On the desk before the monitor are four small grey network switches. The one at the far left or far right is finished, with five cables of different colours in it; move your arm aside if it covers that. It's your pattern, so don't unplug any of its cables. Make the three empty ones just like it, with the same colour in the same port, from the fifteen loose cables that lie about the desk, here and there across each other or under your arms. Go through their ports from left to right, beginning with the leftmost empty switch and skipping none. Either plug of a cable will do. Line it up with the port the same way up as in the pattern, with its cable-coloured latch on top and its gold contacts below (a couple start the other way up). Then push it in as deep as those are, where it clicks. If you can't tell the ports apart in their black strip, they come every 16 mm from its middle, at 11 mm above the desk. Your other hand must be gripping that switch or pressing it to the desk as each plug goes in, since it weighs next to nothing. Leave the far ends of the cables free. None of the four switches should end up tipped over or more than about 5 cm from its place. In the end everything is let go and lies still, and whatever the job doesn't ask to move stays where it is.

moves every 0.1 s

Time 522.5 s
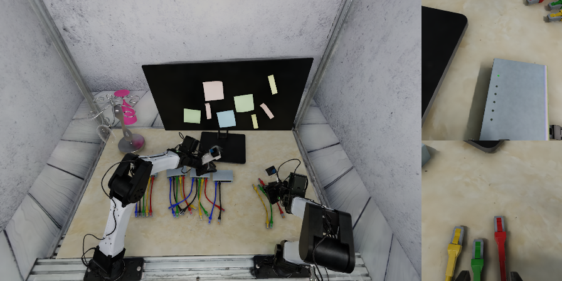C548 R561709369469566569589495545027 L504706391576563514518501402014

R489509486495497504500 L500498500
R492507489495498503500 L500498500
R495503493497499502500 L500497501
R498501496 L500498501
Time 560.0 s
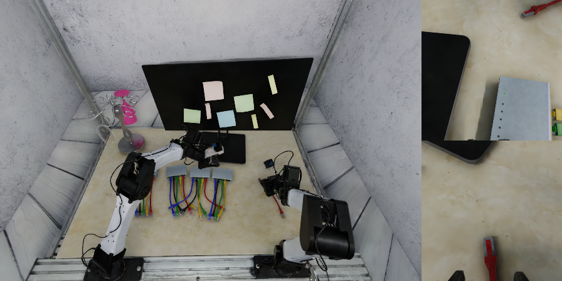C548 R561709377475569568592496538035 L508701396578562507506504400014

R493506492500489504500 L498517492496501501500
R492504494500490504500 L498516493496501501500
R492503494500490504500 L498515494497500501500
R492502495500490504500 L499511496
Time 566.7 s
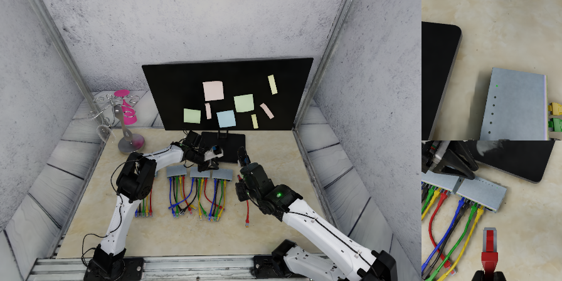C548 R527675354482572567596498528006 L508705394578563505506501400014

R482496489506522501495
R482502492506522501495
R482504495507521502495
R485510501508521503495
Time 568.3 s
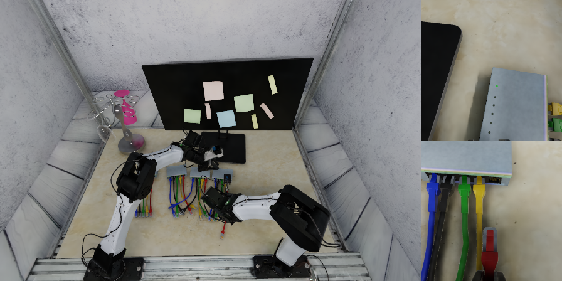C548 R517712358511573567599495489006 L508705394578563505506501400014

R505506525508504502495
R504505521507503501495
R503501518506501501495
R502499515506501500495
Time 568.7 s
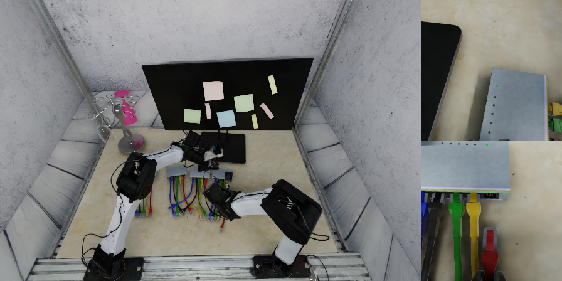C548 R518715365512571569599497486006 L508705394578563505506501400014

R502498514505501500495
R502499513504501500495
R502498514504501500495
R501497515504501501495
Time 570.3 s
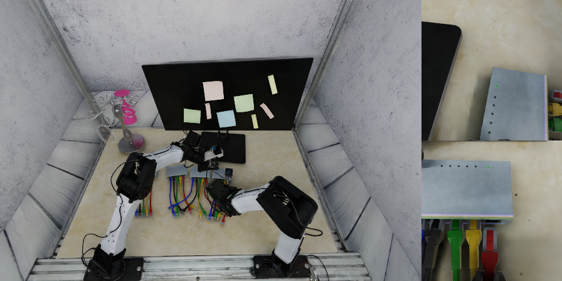C548 R518715370512568572599498486006 L508705394578563505506501400014

hold
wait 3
R501502499 L514502498
R501504500501499500495 L525504496
R501504500 L526504497
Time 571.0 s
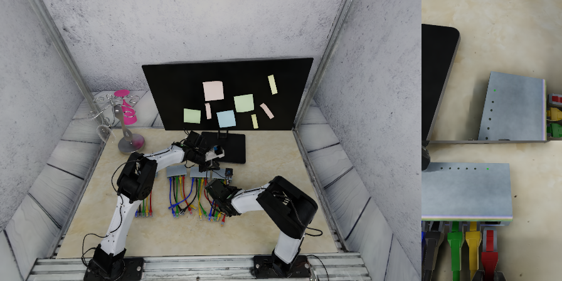C548 R518715371512568572599498486006 L509705394577563505506501400014

R501504499 L528509498
R503505498 L523514501
R503505497 L519516504
R504505497 L516515505
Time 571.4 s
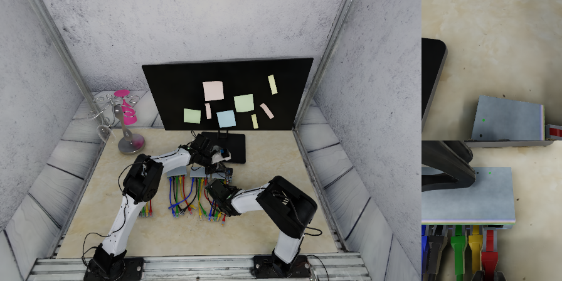C548 R518715371511567573599499485006 L516708392577563504505501400014

R504506498 L511512503
R504505499 L507510502
R502504501 L504510501
R501502501 L501513498
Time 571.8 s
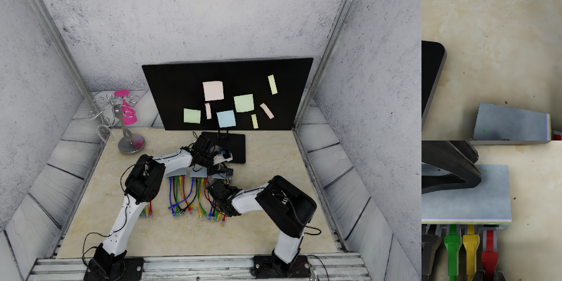C548 R519716371512567573599498485006 L518709392578562505505502400014

R500502501 L500515496
L500513496
L499513495498499503500
L499513495498499503500
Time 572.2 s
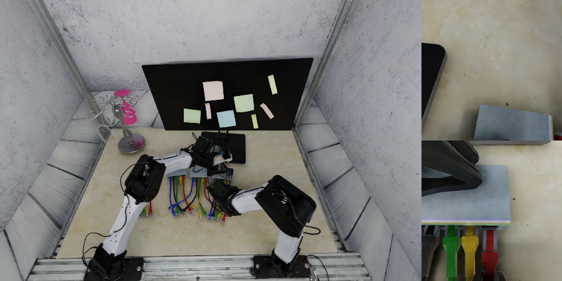C548 R519716372512567573599498486006 L519710392579561506505503400014

L499513495497499504500
L499513495498499504500
L498513495498499504500
L499513495498499504500
L499512495497499503500
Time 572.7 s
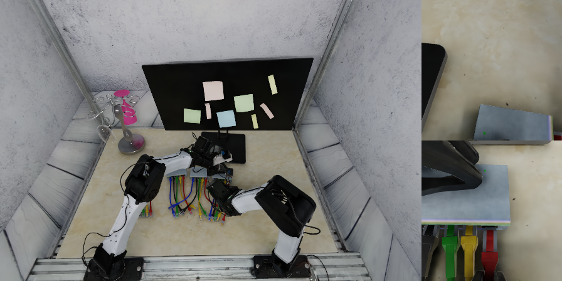C548 R519716372512567573599497486006 L519710392579561506505503400014

R499500502 L499512495497499503500
R500500504 L499512495498500503500
R499500504 L499512495498500503500
R498499503 L499511495498500503500
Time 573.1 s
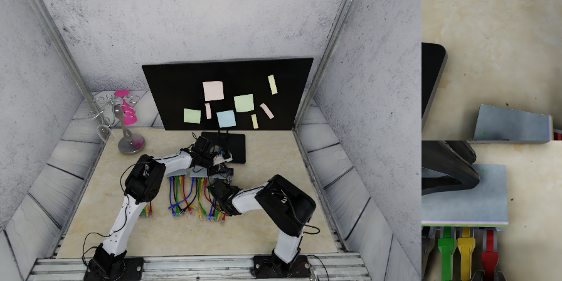C548 R520716372513568573599497486006 L519710392579561506506502400014

R497499502 L499512495498500503500
R497498502 L499512495498500503500
R497498502 L499511495498500503500
R497498502 L499512495498500503500
R497498502 L499511495498500503500
R497498502 L499511495498500503500
R498498502 L499511495498500503500
R498498502 L499511495498500503500
R498498502 L499512495498500503500
R498498502 L499512495498500503500
R498498502 L499512495498500503500
R498498502 L499511495498500503500
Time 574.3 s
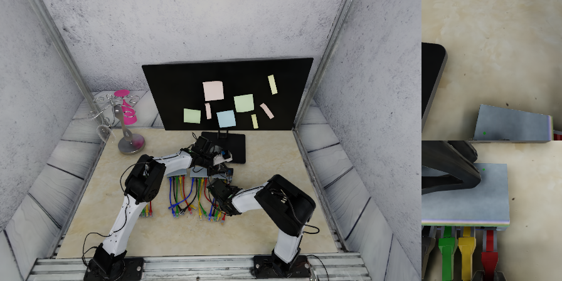C548 R520717372512568572599496486006 L519710392579561506506502400014

R497497502 L499511495498500503500
R496497501500499502495 L499512495498500503500
R496497501 L499511495498500503500
R498498500 L499512495498500503500
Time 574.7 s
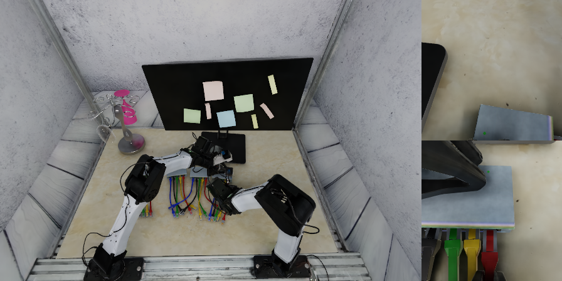C548 R519716372511568572599498487006 L519710392579561506506502400014

L499511495498500503500
L499511495498500503500
L499511496498500503500
L499511496498500503500
L499511496498500503500
L499511496498500503500
L499510496498500503500
L499511496498500503500
L499511496498500503500
L499510496498500503500
L499511496498500503500
L499511496498500503500
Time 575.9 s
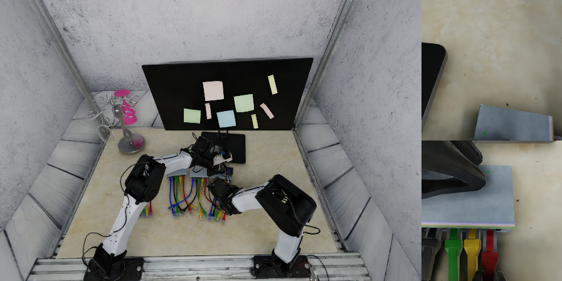C548 R519716372511569572599498487006 L519710392579561506506503400014

L499511496498500503500
L499511496498500503500
L499511496498500503500
R502501501 L499511496498500503500
R504501502 L499511496498500503500
R504501503 L499511496498500503500
R504500504 L499511496498500503500
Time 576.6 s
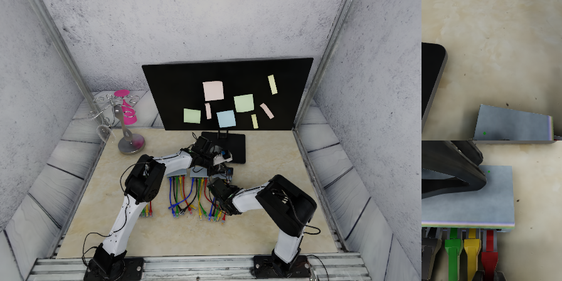C548 R519716372510568572599499488006 L519710392579561506506503400014

R503500506 L499511496498500503500
R502500508 L499511496498500503500
R501500508 L499511496498500503500
R501500510 L499511496498500503500
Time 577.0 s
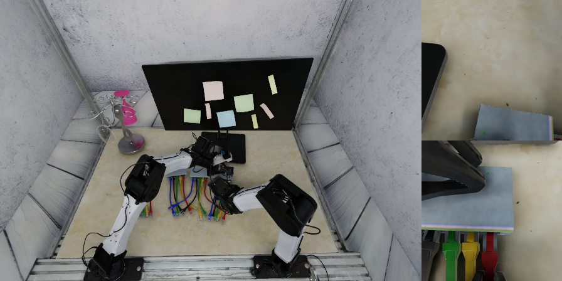C548 R519716373509569572599499488006 L519710392579561506506503400014

R500500509 L499510496498500503500
R500500509 L499511496498500503500
R499500508 L499511496498500503500
R499500508 L499511496498500503500
R499500508 L499511496498500503500
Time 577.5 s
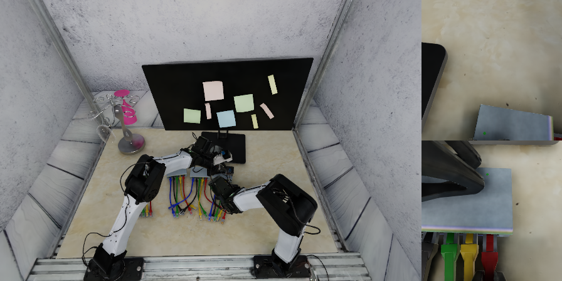C548 R519716374509569572599499489006 L519710392579561506506503400014

R499500508 L499511496498500503500
R500500506 L499510496498500503500
R500499504 L499511496498500503500
L499511496498500503500
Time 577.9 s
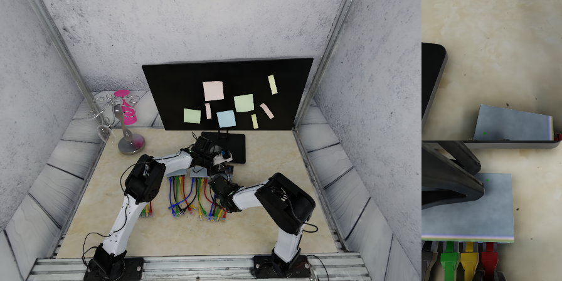C548 R519717375510569572599498487006 L519710392579561506506503400014

L499511496498500503500
L499511496498500503500
L499511496498500503500
L499511495498500503500
R500500500501500500514 L499509495498500503500
R500500499501500500510 L499508495498500503500
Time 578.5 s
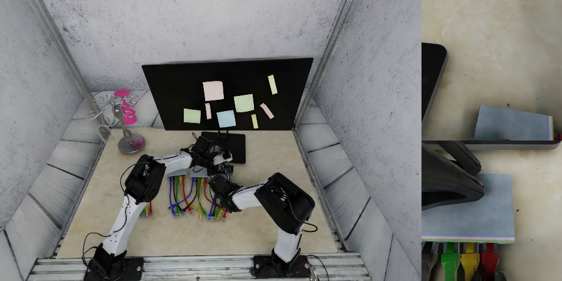C548 R519716376510568573599499487012 L519710392579561507506503400014

R502499498501500500511 L499506495498500503500
R506502493 L499504496498500503500
R505492491 L499484498498500503500
R504480489497499499500 L500464500498500502500
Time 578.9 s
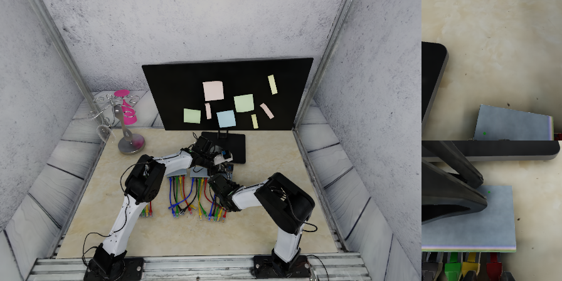C548 R519715377511566574599499486018 L519710392579561507507503400014

R505467487495499499500 L492452496498499502500
R506459486494499499500 L485441493499498499500
R510461481489499498518 L481436495502493497500
R513469475485499496518 L480435498505488496500
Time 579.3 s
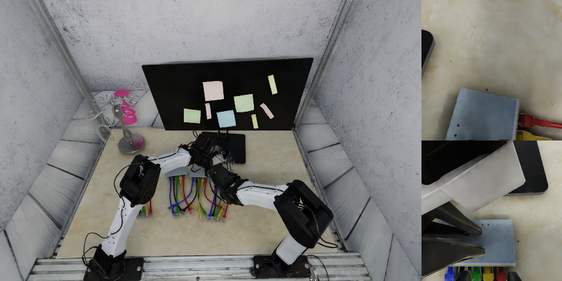C548 R517696379508563577599504486030 L514704386572569505511496401014

R515478471482499495510 L483442502506486496500
R517481465481499495515 L483449504506483496505
R520483460480499496514 L483452504507481496505
R520488461481499496508 L486454505507483495500
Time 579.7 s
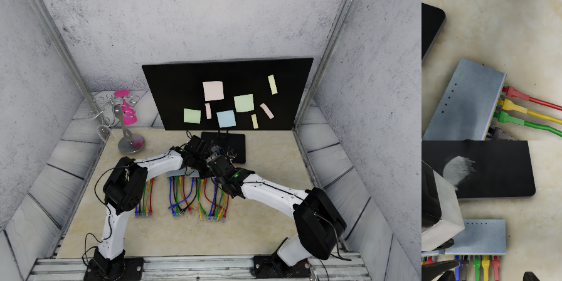C548 R518686376508568572599502487049 L507699382566574514524496403018

R521492457482499497500 L484451506508481494506
R522497454482499497500 L481449506509478494506
R520504459485499497500 L475451501508476495510
R515507468488499497500 L474450501508474495507
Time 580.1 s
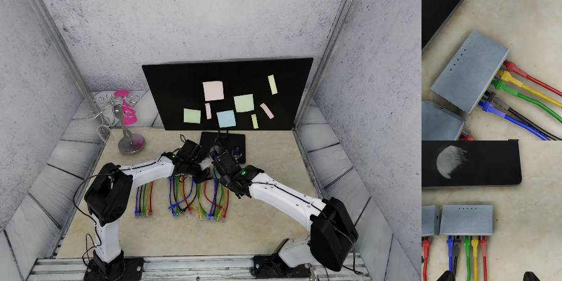C548 R523679368509574566599500486049 L497695376557578528545499411029

R510511477490499498500 L474452502508473495510
R507512480491499498500 L472456501507473495507
R506511482491499499500 L471460500506472496510
R506510483492499499500 L469463498504472496507
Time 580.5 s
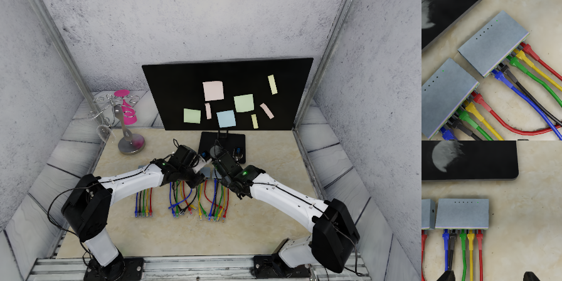C548 R524680366509576564599499487049 L487689370545579542566503425041

R506509485493500499500 L468466496503472496510
R505507488495500499500 L466469494502472496507
R504506491496500498500 L476473500503479496500
R503506495 L478474500503480496500
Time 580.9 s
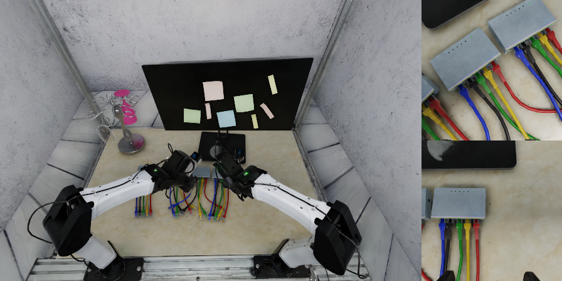C548 R525681363509579560599498487049 L477687366531581550581505441050

R502504497 L480476501503481495500
R501503499 L480476498503482495500
L486475501504486494500
L489475503504488494500
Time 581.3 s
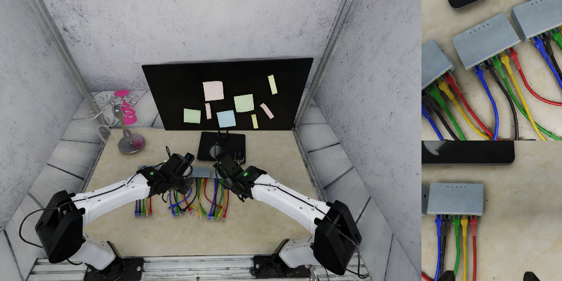C548 R526682363510580559599497487049 L471686363522582553588506454050

L490477503504489494500
L490478502503490494500
L492478502504491494500
L493478503504492494500
